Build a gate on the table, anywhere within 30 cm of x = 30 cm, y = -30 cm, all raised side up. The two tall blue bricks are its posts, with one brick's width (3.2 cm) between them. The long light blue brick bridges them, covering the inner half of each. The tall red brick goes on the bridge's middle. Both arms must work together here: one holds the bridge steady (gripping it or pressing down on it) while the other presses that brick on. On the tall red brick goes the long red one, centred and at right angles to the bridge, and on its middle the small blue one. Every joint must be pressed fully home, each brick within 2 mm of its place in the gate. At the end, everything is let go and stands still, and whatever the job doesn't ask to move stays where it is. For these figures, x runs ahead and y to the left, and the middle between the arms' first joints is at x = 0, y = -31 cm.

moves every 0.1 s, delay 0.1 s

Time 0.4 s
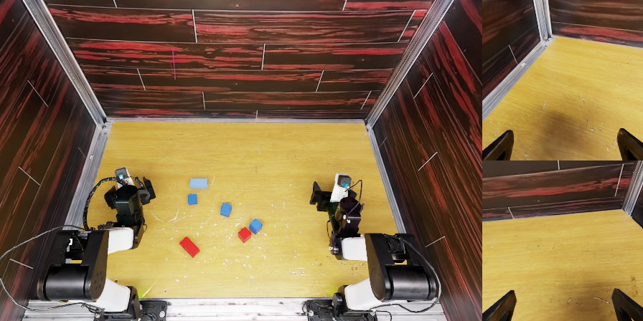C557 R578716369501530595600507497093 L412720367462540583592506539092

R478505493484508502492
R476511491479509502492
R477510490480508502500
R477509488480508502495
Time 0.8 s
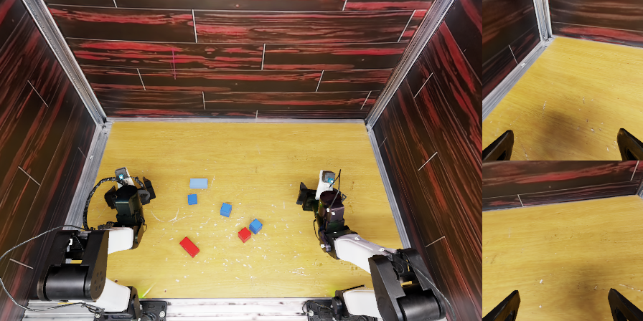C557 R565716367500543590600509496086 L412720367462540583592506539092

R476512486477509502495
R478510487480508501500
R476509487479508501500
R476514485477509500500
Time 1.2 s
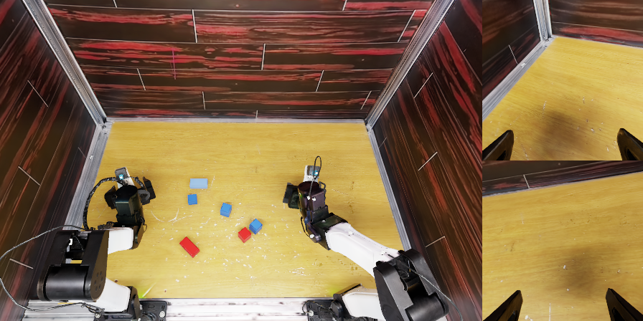C557 R554715366500557582599510492081 L412720367462540583592506539092

R479515485479508499500
R477512484479507500492
R476512483477508499492
R479509485480507499500
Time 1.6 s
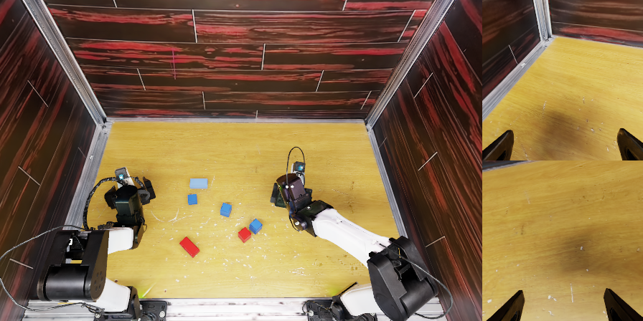C557 R543717363502572569599510487076 L412720367462540583592506539092

R475508484479506499495
R474510481477506500495
R475509483480505500500
R472509480478505500500
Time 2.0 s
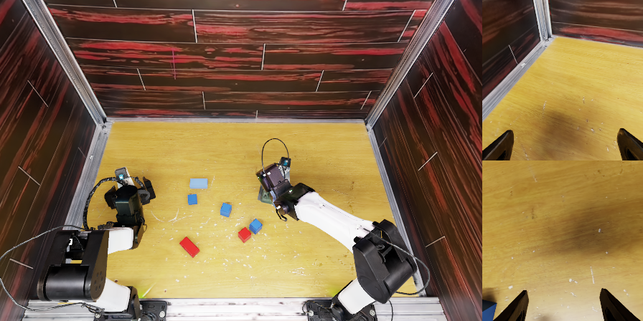C557 R533718362503583555598508482070 L412720367462540583592506539092

R471509478476505500500
R474508481479504500500
R472508479478504500492
R472509475475504499492
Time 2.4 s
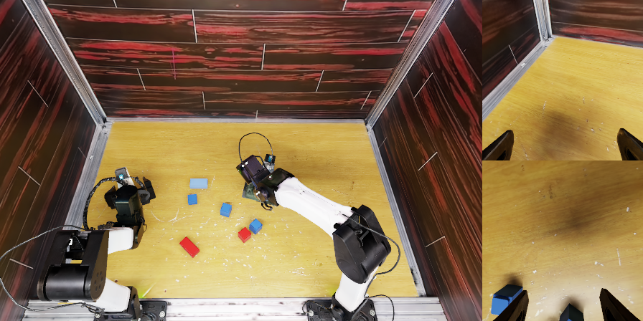C557 R521719360502592540597507479068 L412720367462540583592506539092

R474507479478504499495
R473508477477503499495
R474508474475503499500
R478506476478503498500
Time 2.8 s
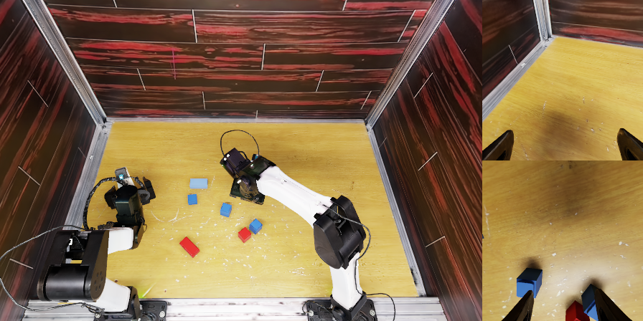C557 R509719358499597523597506476059 L412720367462540583592506539092

R479507476480503498500
R485507474482502496500
R485506478485502496500
R489507479487502496500
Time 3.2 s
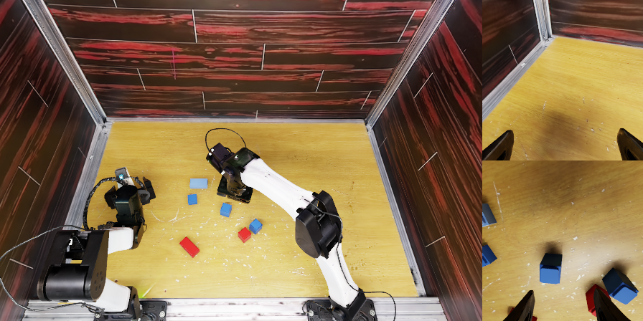C557 R499720356497600509596505474058 L412720367462540583592506539092

R494506481489502496500
R498508483491502496500
R499509486493502496500
R499511488494501496500
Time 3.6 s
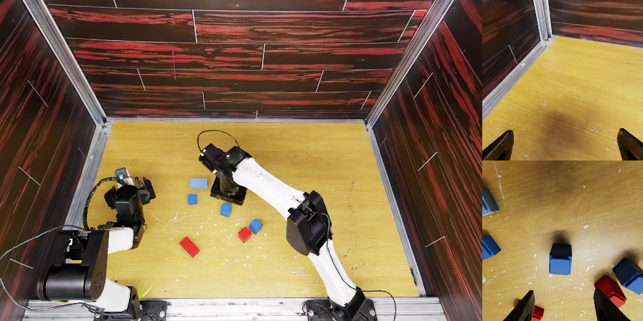C557 R495721353497600503596504473058 L412720367462540583592506539092

R498512489495501496500
R498512490495501496500
R499511491496501496500
R500508492496501496500
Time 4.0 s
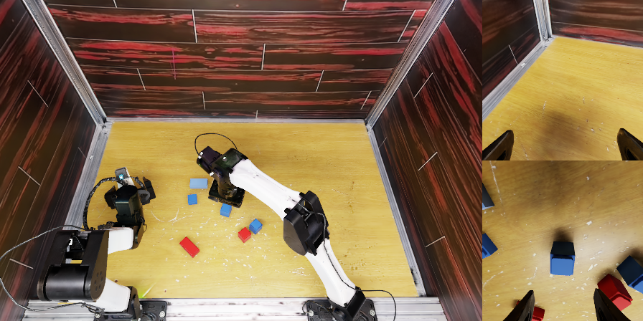C557 R494723352498600501596503473058 L412720367462540583592506539092

R502506492496501496500
R502504493497500497500
R504504492496500497500
R504505492496500496500
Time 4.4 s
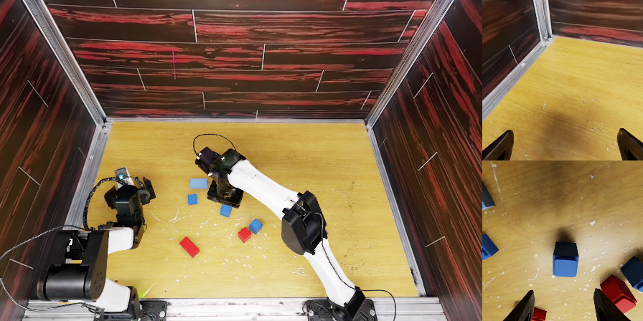C557 R493724352497600501596503472058 L412720367462540583592506539092

R504504492496500496500
R504504493497500497500
R503503494498500498500
R503502496
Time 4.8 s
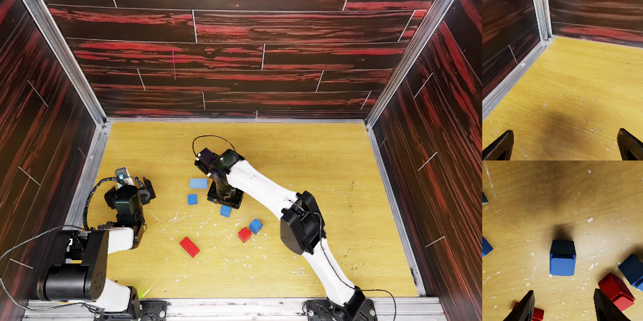C557 R493725351499600499596500473058 L412720367462540583592506539092

R503502497
R503501498
R502500499
hold
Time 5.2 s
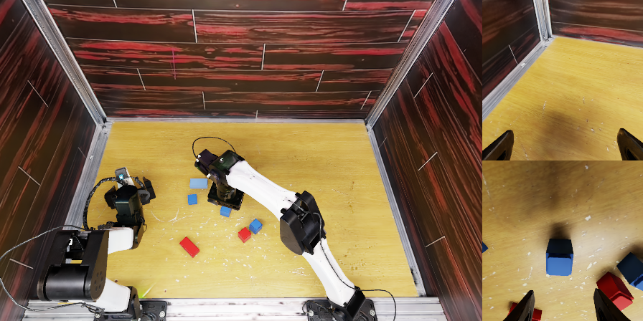C557 R494725350501600498596499473058 L412720367462540583592506539092

hold
R499497501
R499497501
R499497501
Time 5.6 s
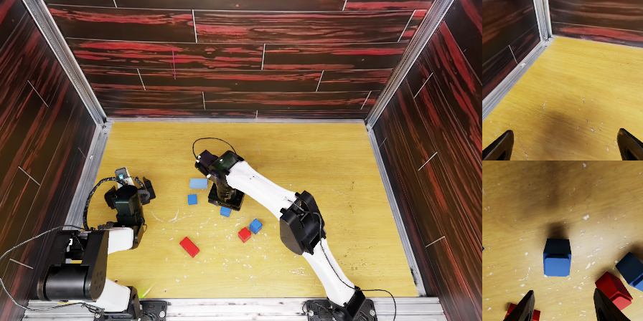C557 R494726349501600497596498473058 L412720367462540583592506539092

R506497498501503501500 L508501501499498498500
R512497494501506501500 L517502503498496496500
R519495491501512501500 L522502504495492492500
R521489493503517503500 L520499506494487489500
R523488494505522504500 L516500504492482487493
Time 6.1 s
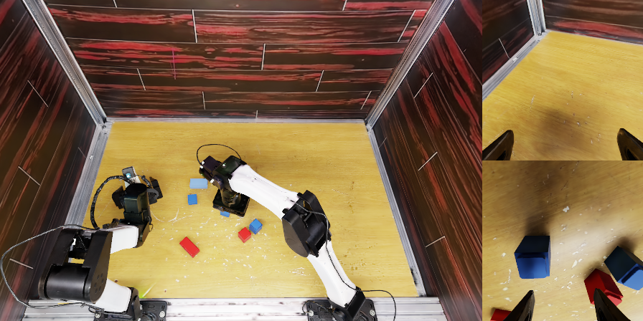C557 R500729345505600494594493467058 L419721369463544582592503540092

R527490494505525504500 L514504499489479485493
R528492494505527504500 L514508495487478484493
R526494494505527504500 L513513493485478484500
R521496495505524504500 L513517490483478484495
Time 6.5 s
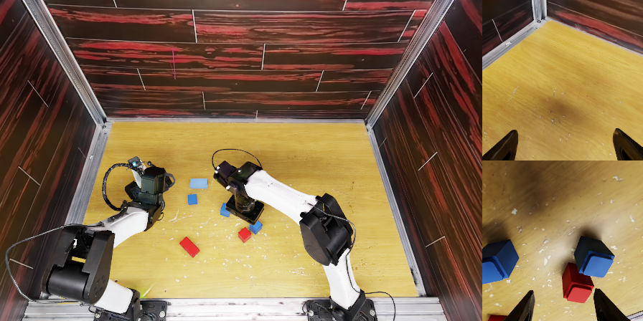C557 R511727339504600494584493447058 L427718373460555574585491552083

R518497497505521503500 L514517488483477485500
R513503499504516503500 L515514488483477485495
R511509501504511503500 L515512487484478485500
R506507503503507503500 L515512486484478485495
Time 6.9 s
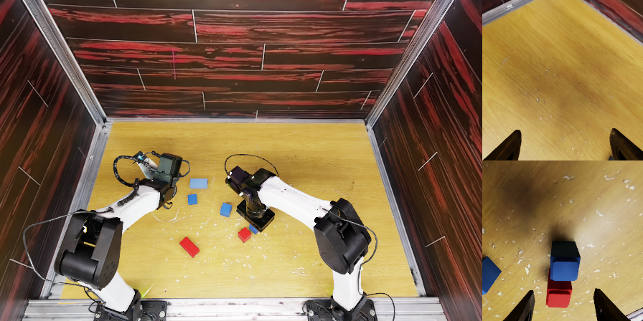C557 R518728336503600495573495432058 L434720375460570559571484568078

R501502506503504503500 L517513485483479484500
R497495508504502503500 L520513486483480484495
R497494507504501503500 L521512486483480484500
R498494506503501502500 L522511485482481484495
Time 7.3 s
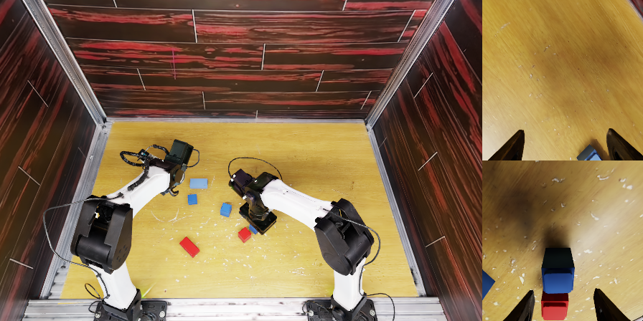C557 R519731336502600495570496429058 L441721377463582543554481582072

R499494505503501502500 L522510485482481483500
R500495504 L523509484482481483495
R500497503 L523509483482481483500
R501499502 L524509483481481484494
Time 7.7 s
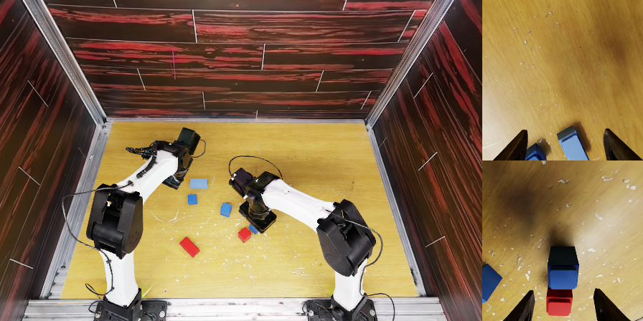C557 R518729337500600498570499429058 L449722379474592529536481592066

L524509483481481484500
R501501500 L524509484481482484495
L524508483481482484500
L522508483482484486495
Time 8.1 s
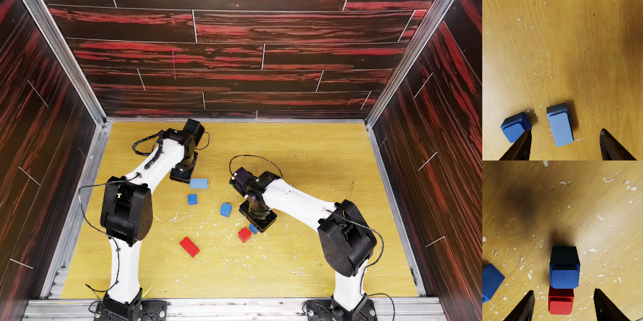C557 R518729337499600498570499428058 L457723380487598515517487598059

L519508483484486489500
L515507483486489492500
L510508484488492495500
L507509486490495498500
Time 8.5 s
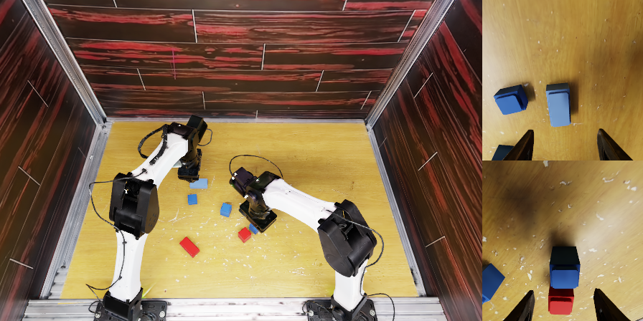C557 R518729337499600498570499428058 L464725380499600506504494600055

L505510487491496499500
L504511488492497500500
L505511489493498501500
L505510490494498501500
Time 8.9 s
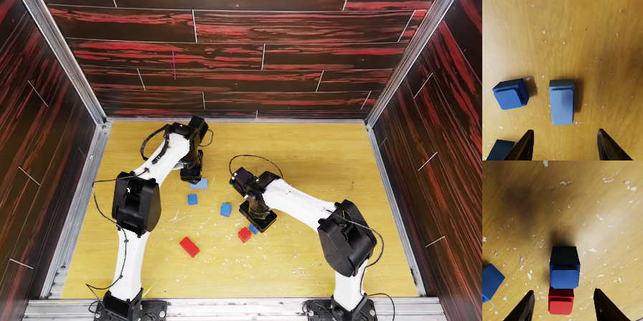C557 R518729337499600498570499428058 L465727379501600503501497600055

L503508490494499501500
L501506491495499501500
L500505492495499501500
L499505492495499501500
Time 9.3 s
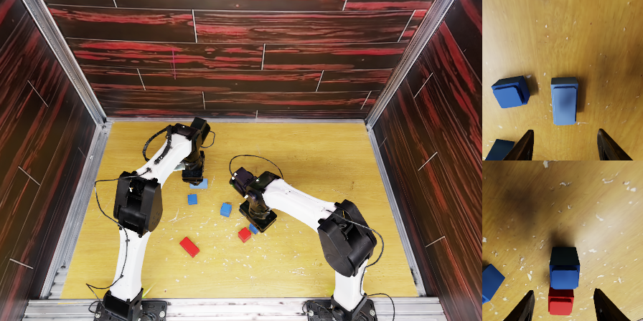C557 R518729337500600498570499428058 L467728379502600502500498600055

L499505491495499501500
L499505491495499501500
L499505492495499502500
L499503493496499502500
L499501495
L499498497
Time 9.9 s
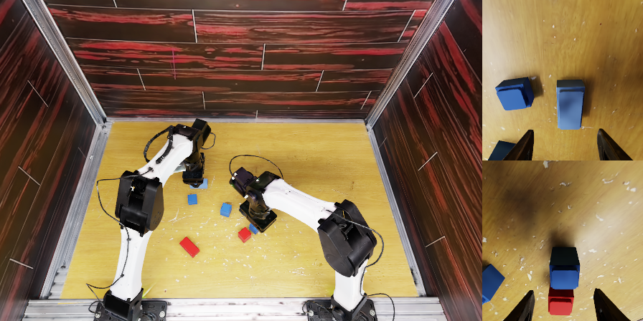C557 R518729337500600498570499428058 L467729377501600498499502600055

L499497499
L499498500
L500498501
L500498501
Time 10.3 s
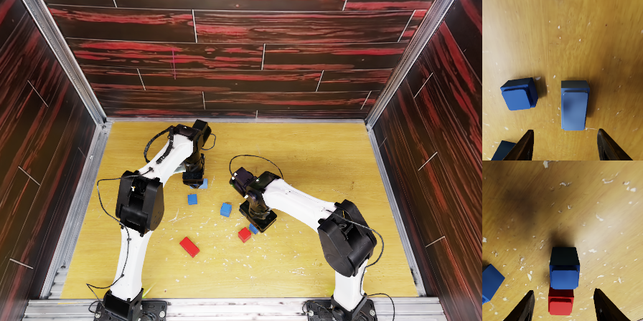C557 R518729337500600498570499428058 L466730376500600497499503600055

L500498501
L500498501
L500498501
L500498501
L500498501
L500498501
L499498501
L499498501
L499498501
L499498501
L499498501
R501512501 L499498501
R501522501 L500498501
R500528502
R497529505 L500498501
R495520507
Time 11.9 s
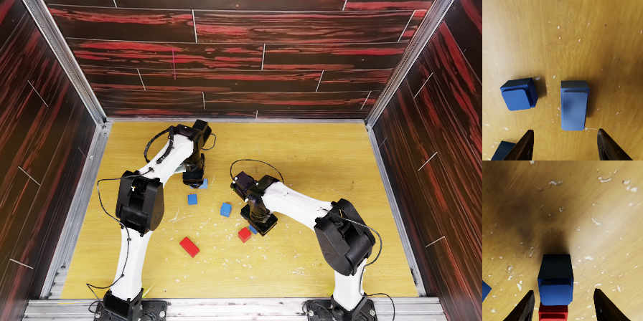C557 R520735336501600497570497428058 L466730376500600497499503600055

R495511507
R495504507
R496503505
R497503504
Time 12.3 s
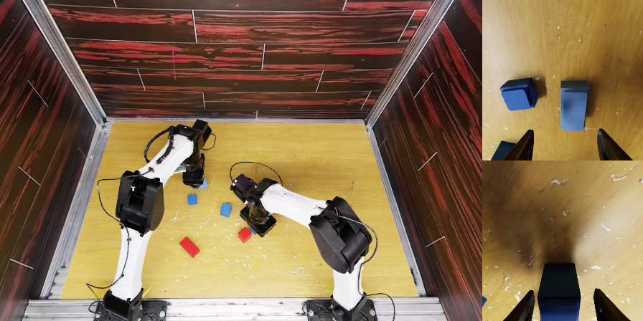C557 R519738336501600498570498428058 L466730376500600497499503600055

R498503503
R499503503
R499503502
R500502501499500500460
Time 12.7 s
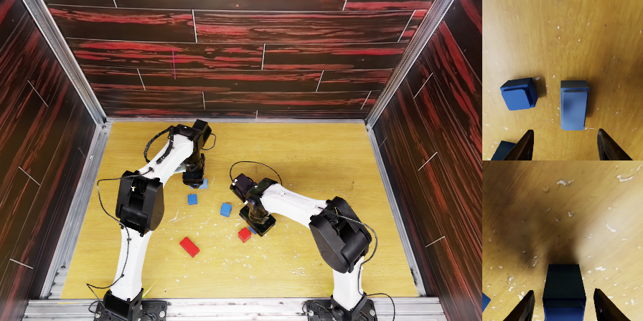C557 R519738337500600498569499428058 L466729377500600498499502600055

R500501500499500500460
R500499500500500500462
R499499500500500500470
R499499500500500500470
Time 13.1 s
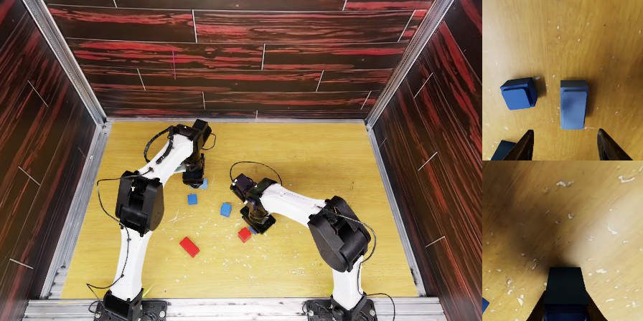C557 R519739337500600498569499428031 L466729377500600498499502600055

R499499500500500500470
R500489501
R500478502
R503473510500495500490
R505470518501490501490
R509476526501484501490
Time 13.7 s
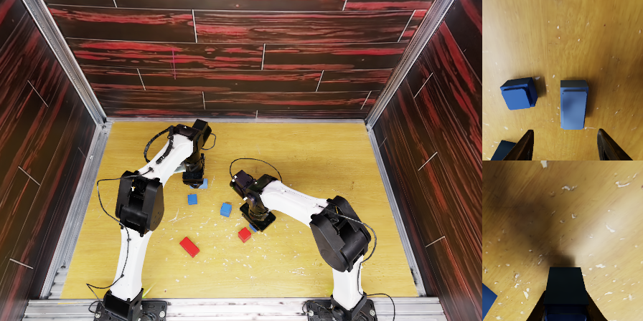C557 R519735340500600498570499429031 L466729377500600498499502600055

R512484530500480500490
R504492525499479499490
R495498519499479499490
R481499504499478499490
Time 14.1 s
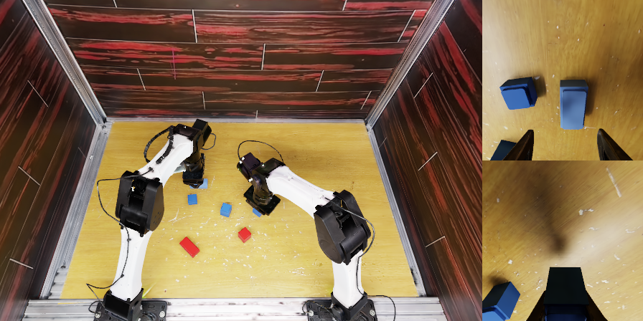C557 R521730350499600500580501439031 L466729377500600498499502600055

R473497495500478500490
R475496492500483500490
R477499491500485500490
R482501493500488500490
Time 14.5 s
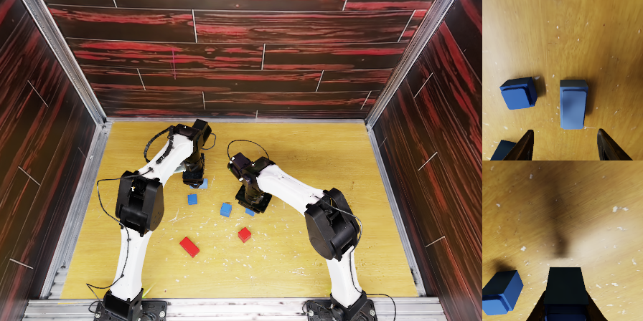C557 R514731350499600499590501456031 L466729377500600498499502600055

R483503494500489500490
R486501495500492500490
R489502498501494501490
R492503499501496501490
